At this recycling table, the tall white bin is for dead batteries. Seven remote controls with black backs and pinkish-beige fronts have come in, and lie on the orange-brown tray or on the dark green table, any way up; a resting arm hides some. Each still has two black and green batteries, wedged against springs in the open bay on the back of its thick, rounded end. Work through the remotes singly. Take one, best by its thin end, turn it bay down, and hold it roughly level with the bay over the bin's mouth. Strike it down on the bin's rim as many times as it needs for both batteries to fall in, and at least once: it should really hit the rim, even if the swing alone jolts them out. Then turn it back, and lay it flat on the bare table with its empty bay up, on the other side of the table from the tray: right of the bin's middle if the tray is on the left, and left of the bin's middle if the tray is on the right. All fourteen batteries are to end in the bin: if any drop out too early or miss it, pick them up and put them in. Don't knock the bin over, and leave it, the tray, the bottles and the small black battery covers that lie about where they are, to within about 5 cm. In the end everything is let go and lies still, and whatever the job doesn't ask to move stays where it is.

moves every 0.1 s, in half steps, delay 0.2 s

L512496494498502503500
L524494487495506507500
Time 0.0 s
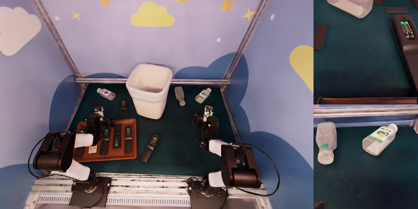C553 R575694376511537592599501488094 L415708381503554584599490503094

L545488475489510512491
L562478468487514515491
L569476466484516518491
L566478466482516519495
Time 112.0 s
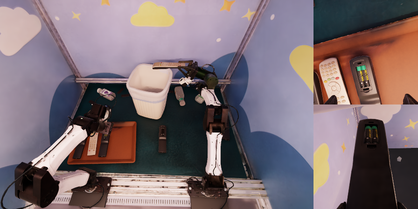C553 R532627415408467521482488402048 L423690354494590544597515481065

R519478521504512518490 L473554479472482487500
R517482522500512517490 L476546478474484491500
R517484522498510516490 L483540478479488492500
R515492523497508515490 L486534478480490493500
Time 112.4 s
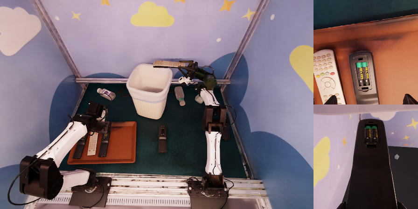C553 R532627416409464521479494402048 L420695354497593536599506491065

R513496519495506511490 L482532477480490493500
R508500516496504509490 L481532479481490496500
R505504511495502507490 L483532478482490494500
R503506507 L485530480482490494500
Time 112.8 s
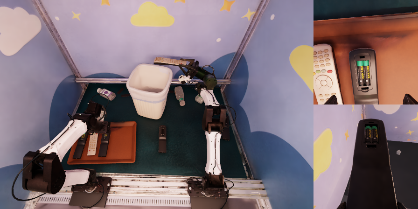C553 R534625418412459524477493403048 L419698354500595531600502496065

R502506504 L487526481483492496500
R500504500 L490520480487496498500
L492516480488498499500
R498498496 L492512480490498500500
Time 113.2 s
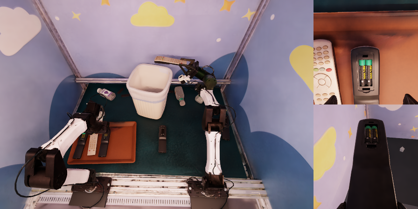C553 R534626419413457526476491403048 L418700353501596527600499501065

R498498496 L491512481489498502500
R498498496 L491512481489500502500
R500498497 L491512481489500502500
R498498496 L496510485492500501500
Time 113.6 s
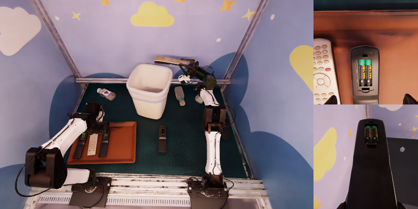C553 R534626419413457526476491403048 L417701353502597526600498501065

R500498497 L498506489
L499504494
L500504497
hold
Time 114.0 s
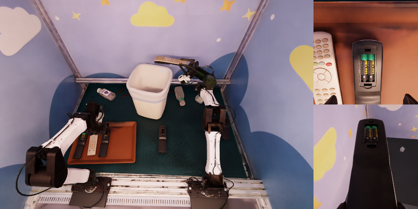C553 R534626419413457526476491403048 L417702351501597523600498502065

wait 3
R506508499496502495490
R513514499493502493490
R500544500489494477490
R487556493491486464490
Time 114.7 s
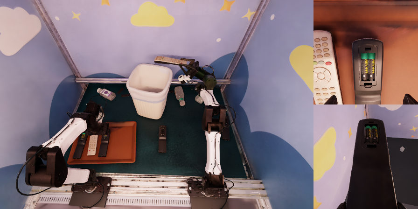C553 R534627419413457526476490403048 L417702351501598522600498502065

R477568491493478455490
R469586495490472451490
R469606502492488477490
R471620509489504505490
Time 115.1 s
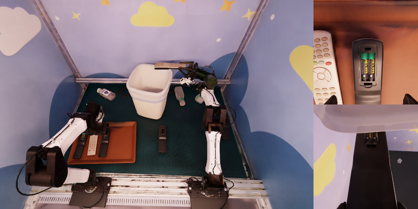C553 R533633419407471521480492402048 L417702351501598522600498502065

R490546503490500497490
R502452484499484474490
R512424484498488479490
R521422491495504507490
